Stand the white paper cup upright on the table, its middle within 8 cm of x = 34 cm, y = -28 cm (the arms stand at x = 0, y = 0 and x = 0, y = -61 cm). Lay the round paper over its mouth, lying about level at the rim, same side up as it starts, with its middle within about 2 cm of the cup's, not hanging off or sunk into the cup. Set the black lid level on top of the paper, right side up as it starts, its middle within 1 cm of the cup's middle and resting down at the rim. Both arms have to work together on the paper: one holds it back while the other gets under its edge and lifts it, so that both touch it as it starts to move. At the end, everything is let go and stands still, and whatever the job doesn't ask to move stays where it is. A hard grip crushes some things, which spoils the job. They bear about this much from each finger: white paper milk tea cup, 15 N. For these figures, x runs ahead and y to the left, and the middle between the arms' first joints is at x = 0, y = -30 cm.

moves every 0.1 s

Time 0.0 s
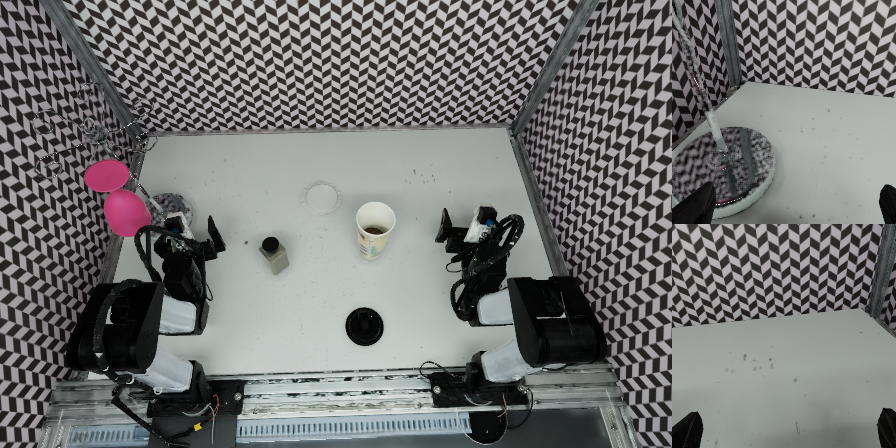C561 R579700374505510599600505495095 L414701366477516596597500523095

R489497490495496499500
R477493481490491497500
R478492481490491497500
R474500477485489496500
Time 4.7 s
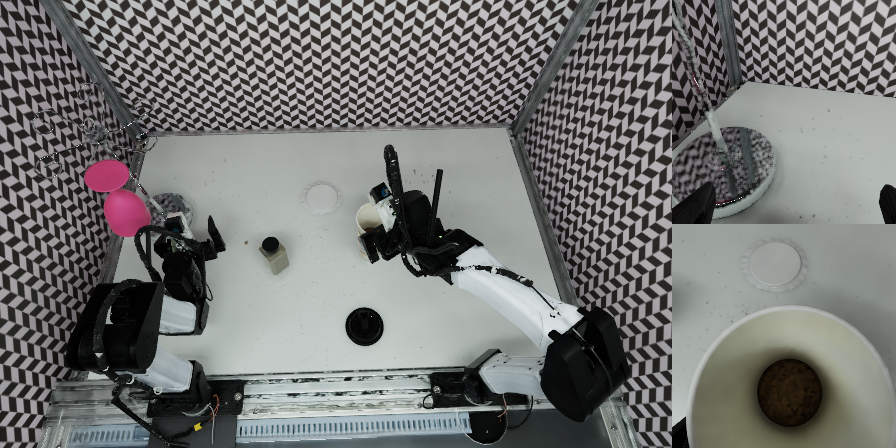C561 R523697361462572558584500555095 L414702366477516596597500523095

R497514506
R497515505
R498514504
R498514504
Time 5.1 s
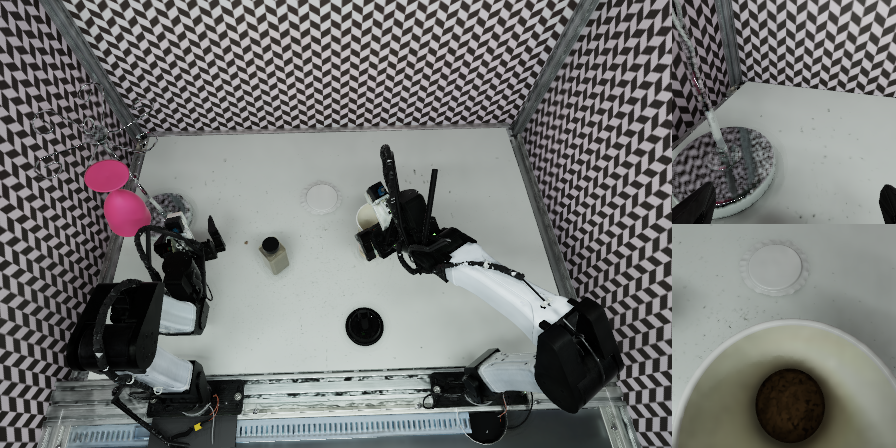C561 R522699364462571559584500555095 L414702366477516596597500523095

R498514504
R499512502
R501510500
R502508499
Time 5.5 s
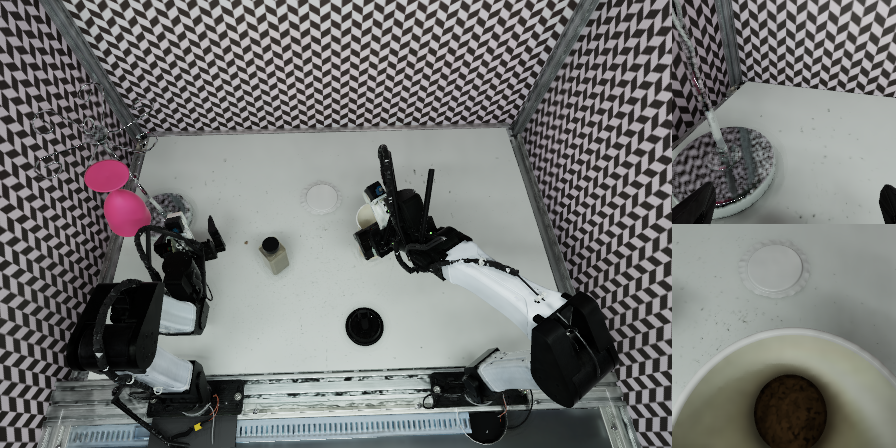C561 R521701365462571559584500555095 L414702366477516596597500523095

R502508498
R502508498
R502509498
R502507498
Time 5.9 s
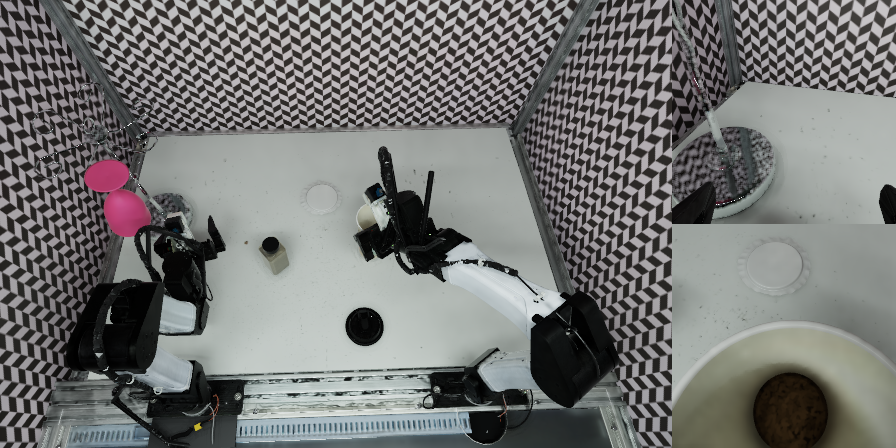C561 R521702364462571559584500555095 L414702366477516596597500523095

R501504499
hold
hold
hold
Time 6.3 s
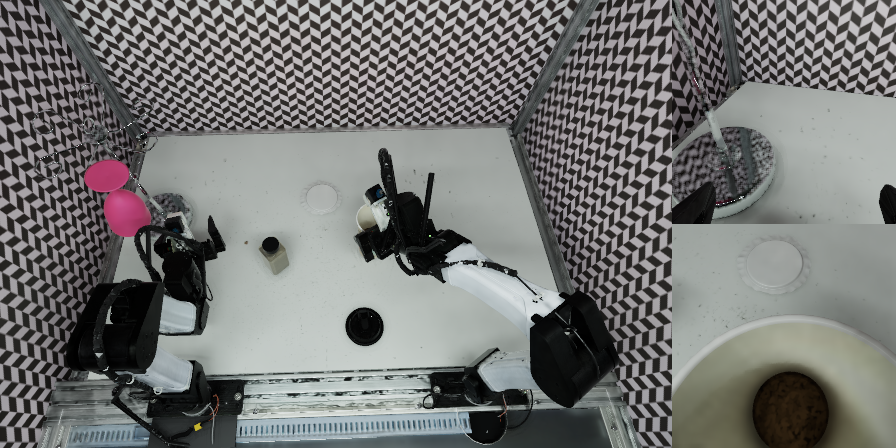C561 R521703364462571559584500555095 L414702366477516596597500523095

hold
hold
R500501500500500500495
R500500500500500500495
R500500500500500500495
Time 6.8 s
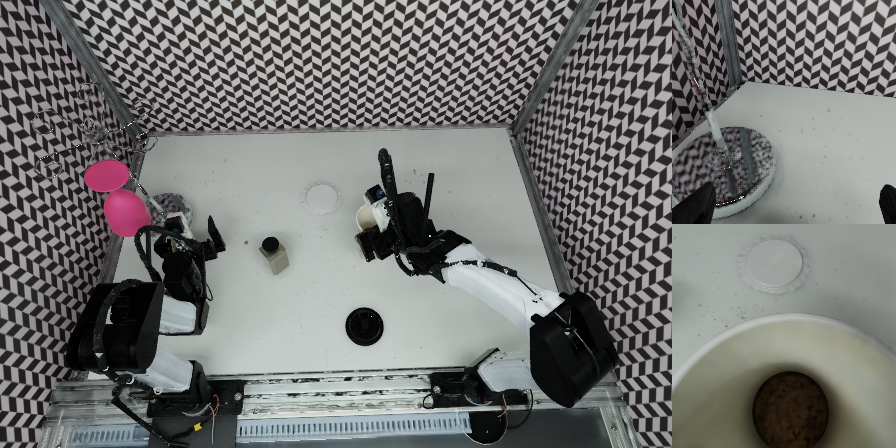C561 R521703364462571559584500555090 L414702366477516596597500523095

R500500500500500500495
R500500500500500500495
R500500500500500500495
R500500500500500500495
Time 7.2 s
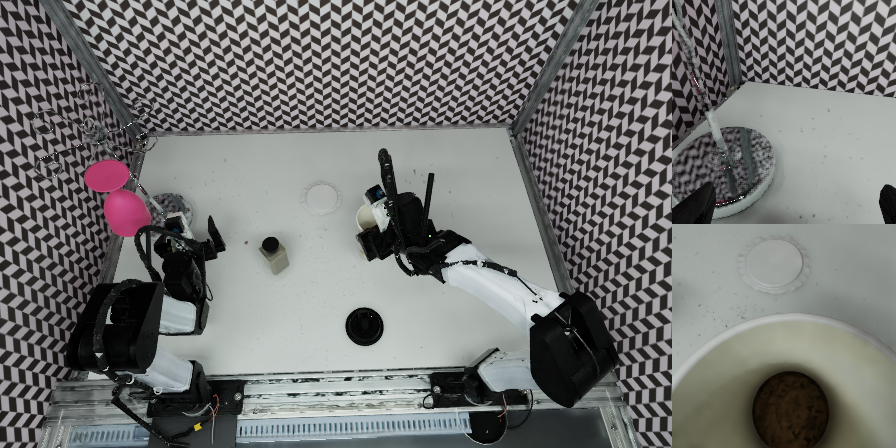C561 R521703364462571559584500555083 L414702366477516596597500523095

R500500500500500500495
R500500500500500500495
R500500500500500500495
hold
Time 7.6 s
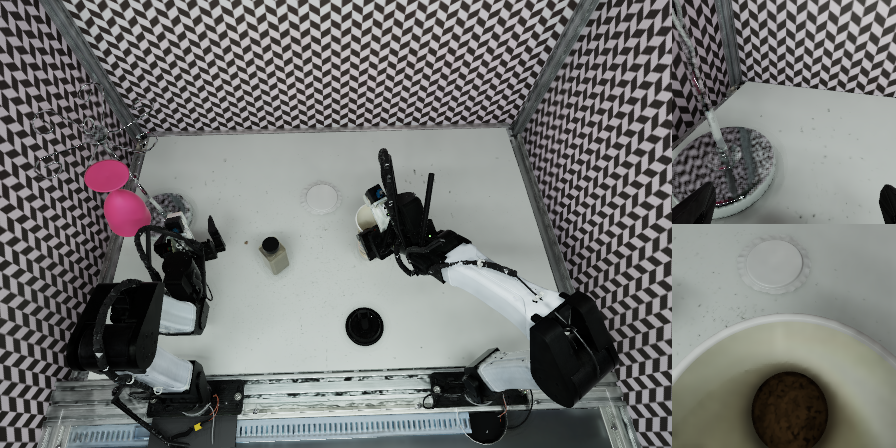C561 R521703364462571559584500555079 L414702366477516596597500523095

hold
hold
R500500500500500500508
hold
hold
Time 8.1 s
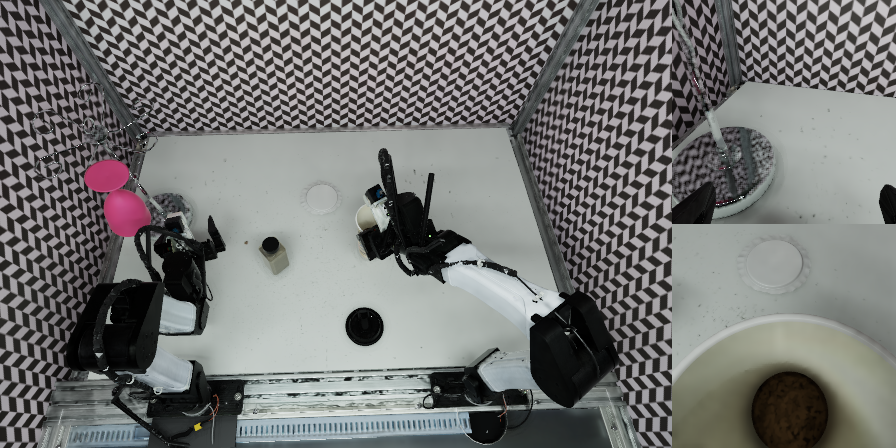C561 R521703364462571559584499555079 L414702366477516596597500523095

hold
R497486500
R493472500
R478470499500496500500
R464468501501493502500
R468477503502494502500
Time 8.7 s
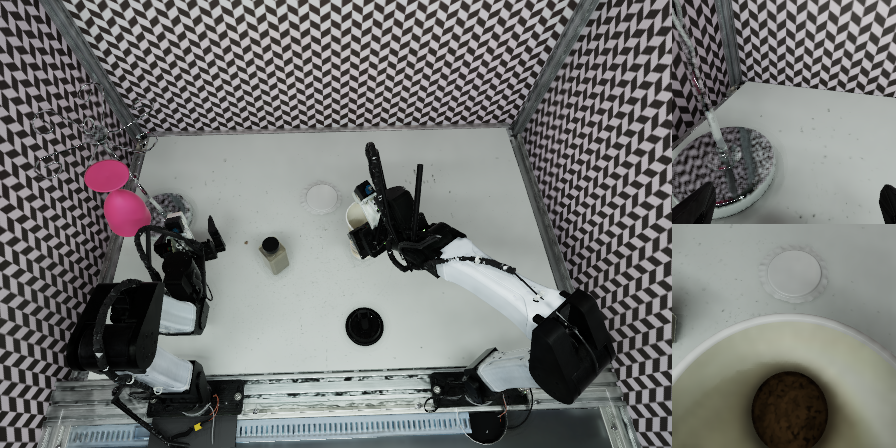C561 R514697363459572555580500560079 L414702366477516596597500523095

R467486503501494501500
R466488502501493501500
R462486504502493502500
R471483505503495503500
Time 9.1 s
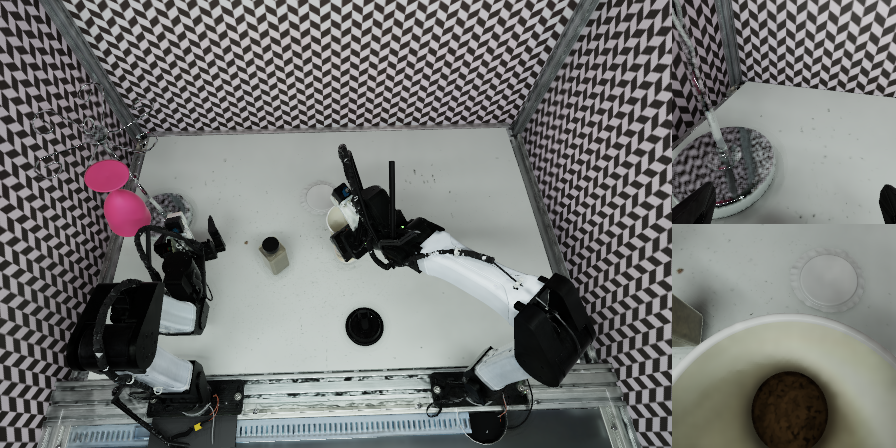C561 R505699361457575551576500566079 L414702366477516596597500523095

R478487506504496504500
R481491507504497504500
R479493507504497504500
R482495508504497504500
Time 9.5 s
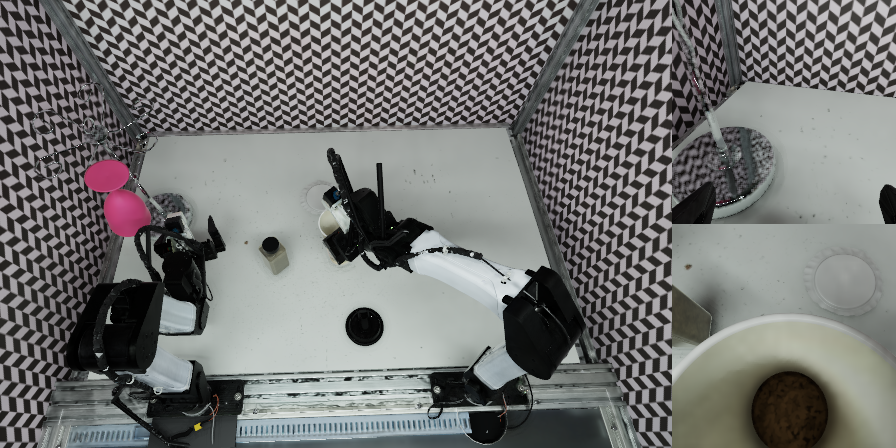C561 R500702360456576548573500568079 L414702366477516596597500523095

R486492509505498505500
R490490510506499505500
R492493508505500504500
R493498506504500504500
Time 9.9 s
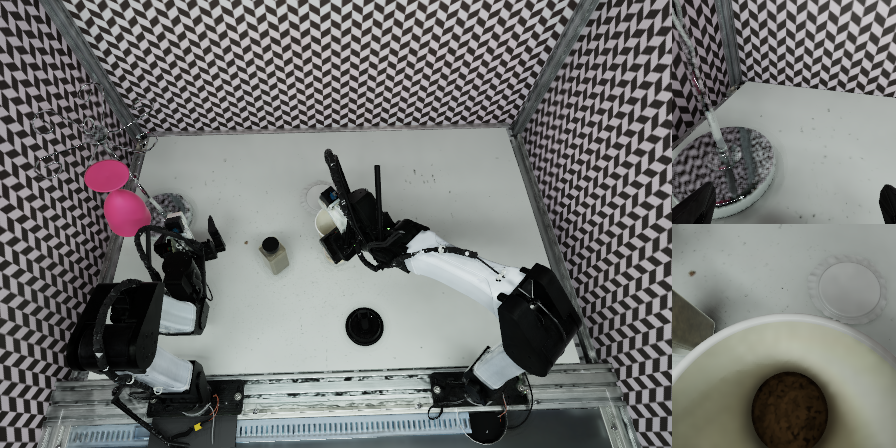C561 R498702361454574549573500569079 L414702366477516596597500523095

R495502505503500503500
R494501505503499503500
R495500504502499502500
R496500503
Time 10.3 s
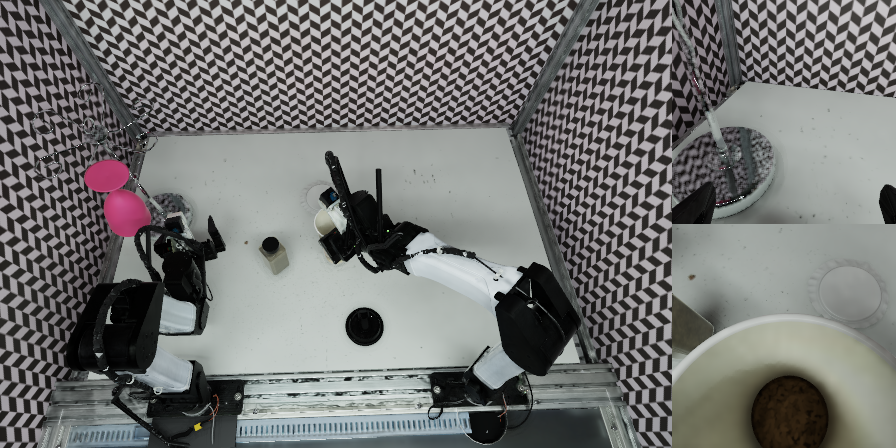C561 R498703362453572550573500569079 L414702366477516596597500523095

R497500502
R497500502
R497500502
R498500502
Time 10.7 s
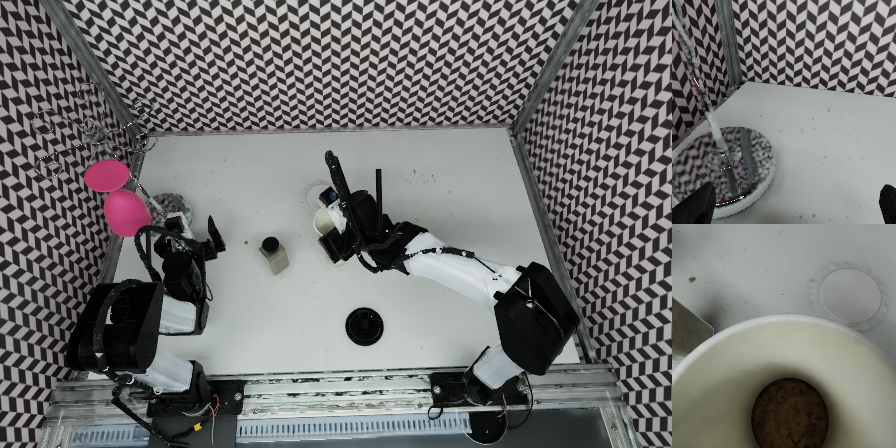C561 R497703363452572551573500569079 L414702366477516596597500523095

hold
hold
hold
hold
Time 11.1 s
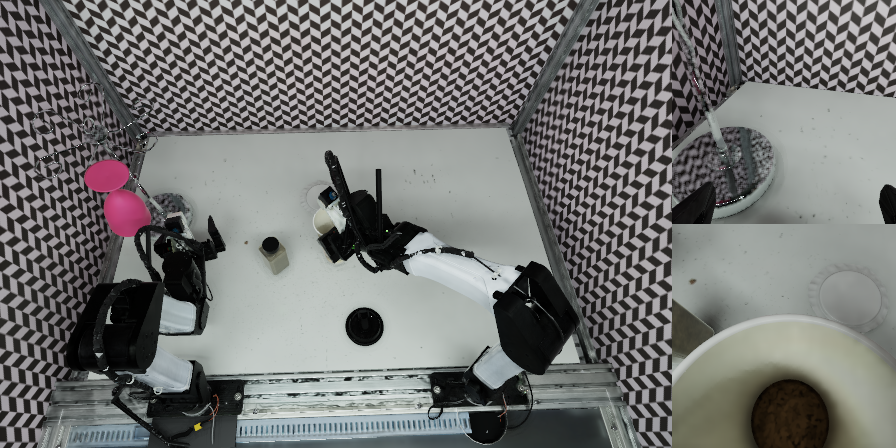C561 R497702363452571551572500569079 L414702366477516596597500523095

R500500500500500500515 L511503505494502498460
R500501500500500500515 L522505510488503496460
R508489492500500500510 L527505513486504494466
R516478485 L524505513485502494486
